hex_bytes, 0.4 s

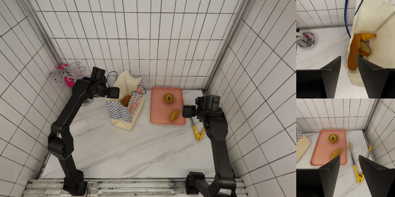R 275 621 453, 7 63 78, 100 -1 -8, 38. L -241 624 562, 6 81 58, 100 -2 -9, 32. Camera 915, 1 76 65, 100 -1 0

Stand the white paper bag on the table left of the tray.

8008008008008008008E378C7BA5B67F98E7806A2D
